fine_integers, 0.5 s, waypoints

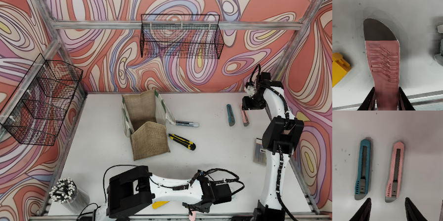R 543 -385 96, 31 2 -95, 7 -100 0, 50. L 87 -57 30, 16 0 -99, -25 -97 -4, 30. Camera -117 60 888, 63 0 -77, 0 -100 0
54347,-38517,9619,-30915,-1011,-4947,5046,8745,-5719,2997,-30816,3951,-2452,3034

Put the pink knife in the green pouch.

54355,-33489,9637,-29812,-4201,-5620,5086,11602,-4754,10965,-31205,4363,-3189,0
